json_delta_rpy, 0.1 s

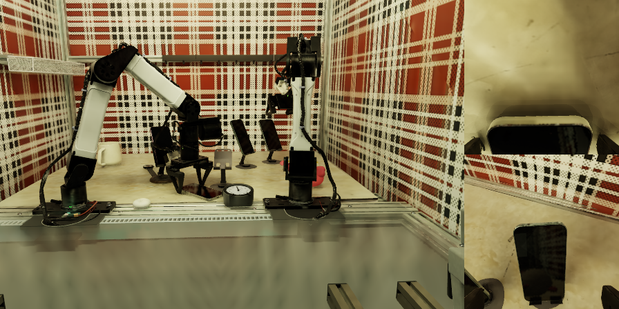R 489 -323 212, 75 33 -57, 38 -92 -4, 89. L 153 7 17, 2 1 -100, 72 -70 1, 89. Camera -896 -86 338, 98 -4 -21, -4 -100 -1

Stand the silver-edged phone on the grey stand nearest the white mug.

{"left": {"position": {"x": 0.1, "y": 0.2, "z": -0.6}, "rotation": {"roll": 0.1, "pitch": 0.1, "yaw": -0.1}, "grip": 1.00}}
